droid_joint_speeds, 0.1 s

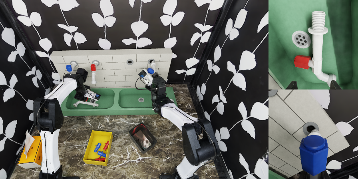R joints 20 92 61 26 21 -48, 493 -200 302, 100 -5 -8, 3 -65 76, 21. L joints -9 127 113 -61 -6 97, 490 249 107, 26 6 -96, -94 25 -23, 44. Camera -143 -71 889, 67 -1 -74, -1 -100 0

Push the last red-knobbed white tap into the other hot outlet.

[-0.01, 0.01, -0.01, 0.01, -0.01, 0.00, 1.00, 0.00, 0.00, 0.00, 0.00, 0.00, 0.00, 0.53]
